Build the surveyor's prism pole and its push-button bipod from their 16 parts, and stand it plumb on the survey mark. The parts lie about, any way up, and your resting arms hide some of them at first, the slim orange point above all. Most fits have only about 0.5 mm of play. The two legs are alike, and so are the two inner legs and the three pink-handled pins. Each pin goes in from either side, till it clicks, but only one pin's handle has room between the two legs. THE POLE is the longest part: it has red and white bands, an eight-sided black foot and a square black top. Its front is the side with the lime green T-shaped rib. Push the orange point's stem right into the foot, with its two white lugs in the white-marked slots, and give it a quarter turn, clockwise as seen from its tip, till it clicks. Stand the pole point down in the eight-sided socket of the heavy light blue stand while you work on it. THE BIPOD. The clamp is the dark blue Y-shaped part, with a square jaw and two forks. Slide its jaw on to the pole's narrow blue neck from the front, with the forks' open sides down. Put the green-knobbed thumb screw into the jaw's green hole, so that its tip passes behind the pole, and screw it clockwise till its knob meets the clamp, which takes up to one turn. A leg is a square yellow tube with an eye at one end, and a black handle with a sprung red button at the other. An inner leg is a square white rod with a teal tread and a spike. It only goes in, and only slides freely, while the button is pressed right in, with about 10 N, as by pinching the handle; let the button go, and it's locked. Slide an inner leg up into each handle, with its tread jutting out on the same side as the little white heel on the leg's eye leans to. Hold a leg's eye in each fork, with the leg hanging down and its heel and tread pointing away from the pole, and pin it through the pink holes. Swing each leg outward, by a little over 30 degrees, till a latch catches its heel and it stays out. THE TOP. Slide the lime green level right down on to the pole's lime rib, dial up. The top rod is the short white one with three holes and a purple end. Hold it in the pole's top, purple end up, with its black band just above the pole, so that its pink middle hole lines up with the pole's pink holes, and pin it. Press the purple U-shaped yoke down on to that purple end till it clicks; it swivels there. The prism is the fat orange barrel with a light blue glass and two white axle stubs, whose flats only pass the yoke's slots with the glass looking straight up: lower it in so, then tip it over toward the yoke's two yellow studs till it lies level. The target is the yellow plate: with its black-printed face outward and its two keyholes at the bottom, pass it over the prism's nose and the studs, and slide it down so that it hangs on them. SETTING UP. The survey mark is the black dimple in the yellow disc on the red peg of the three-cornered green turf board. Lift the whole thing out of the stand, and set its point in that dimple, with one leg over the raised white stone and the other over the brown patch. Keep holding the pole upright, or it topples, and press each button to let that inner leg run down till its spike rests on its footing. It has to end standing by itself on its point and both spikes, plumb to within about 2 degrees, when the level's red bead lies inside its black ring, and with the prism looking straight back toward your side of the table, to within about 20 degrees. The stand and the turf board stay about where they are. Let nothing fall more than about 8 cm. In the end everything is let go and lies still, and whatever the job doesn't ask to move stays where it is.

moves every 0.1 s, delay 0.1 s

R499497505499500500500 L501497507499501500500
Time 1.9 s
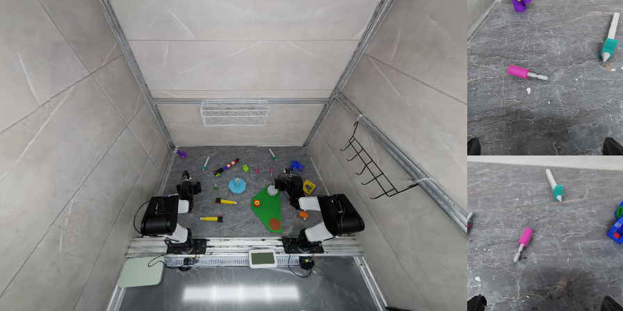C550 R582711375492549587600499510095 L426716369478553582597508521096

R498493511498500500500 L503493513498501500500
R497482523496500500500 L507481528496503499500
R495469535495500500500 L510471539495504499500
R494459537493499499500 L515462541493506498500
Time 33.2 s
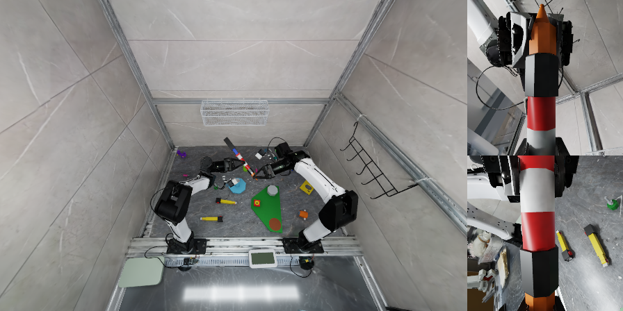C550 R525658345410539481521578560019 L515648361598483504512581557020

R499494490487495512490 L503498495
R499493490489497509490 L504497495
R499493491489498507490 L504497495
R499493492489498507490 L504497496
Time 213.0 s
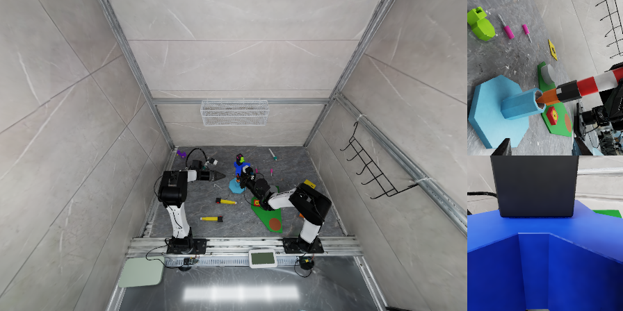C550 R507681371440500580580501560020 L485701372597521509523414455048

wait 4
R501499499
R502498498
R501498499
R500498500
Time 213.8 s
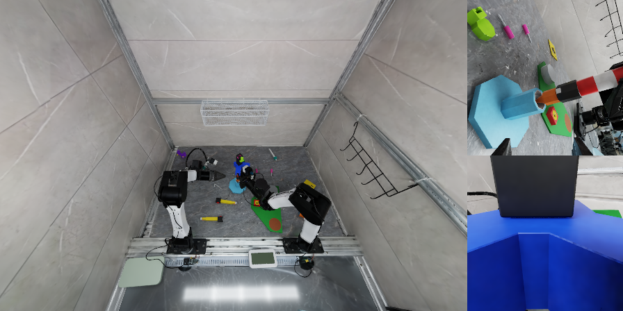C550 R506681371440500580580501560020 L485701372597521509523414455048

R499498501
R499498501
R499499501
hold
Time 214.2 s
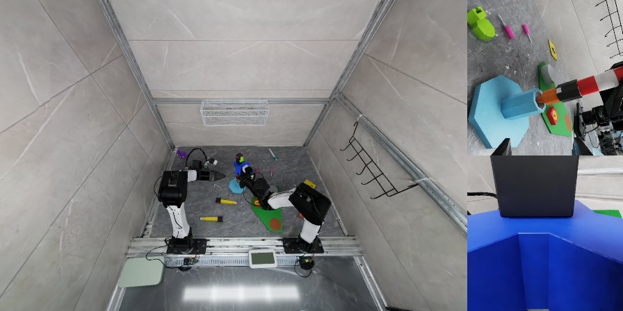C550 R506680371440500580580501560020 L485701372597521509523414455048

hold
hold
hold
hold
R501498499
R502497498
R501498499
R501500499
hold
hold
hold
hold
R501498499
R501497498
R500498499
R499499500
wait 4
R501498499
R502497498
R501498499
R500498500
R499499501
R498499502
R498499502
R499499501
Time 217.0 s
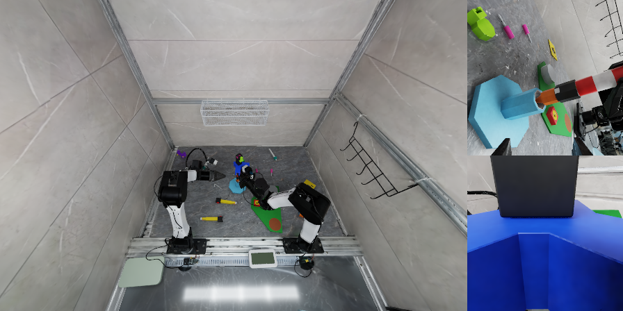C550 R506681372440500580580501560020 L485701372597521509523414455048

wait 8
R501498499
R503497497
R503499497
R503502497
R503504497
R503506497
R503509497
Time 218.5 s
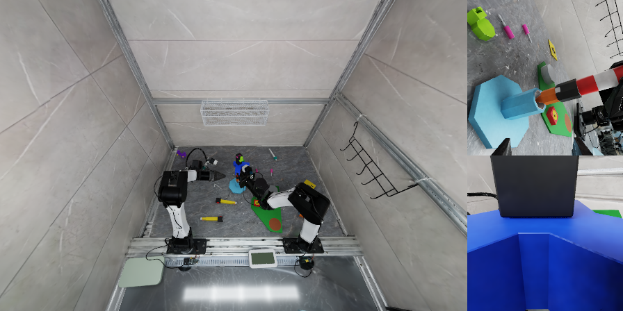C550 R506680372440499580580501560020 L485701372597521509523414455048

R503513497
R503515497
R503516496
R504516496
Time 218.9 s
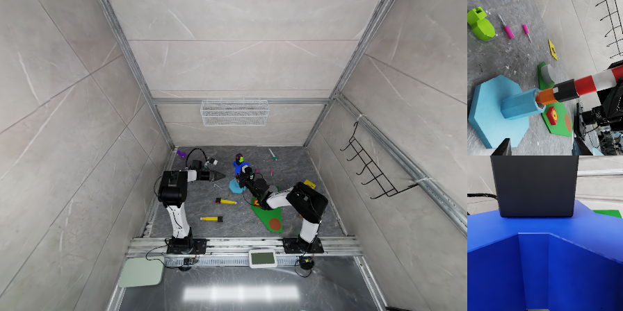C550 R505681372440498580580502560020 L485701372597521509523414455048

R504516496
R504516496498500498490
R504516496498500498490
R504518496498500498490
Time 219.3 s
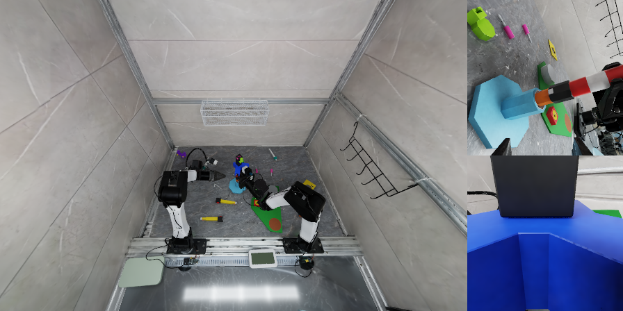C550 R505683372440498580580502560020 L485701372597521509523414455048

R504520496497500497490
R500500500500500500490
hold
hold
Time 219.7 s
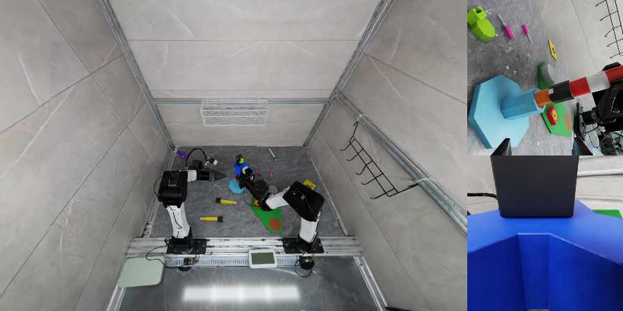C550 R506683372440496580580502560020 L485701372597521509523414455048

hold
R500500500
R500499500498500498490
R500498500497500497490
R501496500496500496490
R501497499497500497490
R502497498498500498490
R501497498
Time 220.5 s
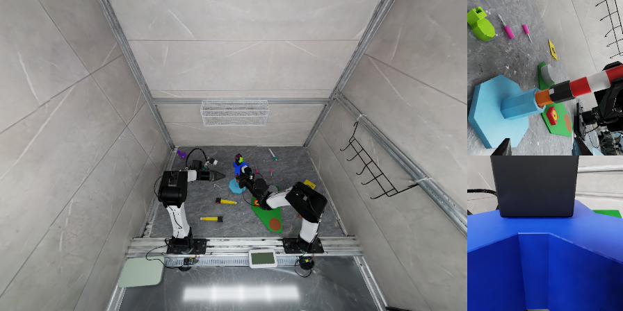C550 R505683372440500580580501560020 L485701372597521509523414455048

R502496499
R502494499
R502493498
R501493498
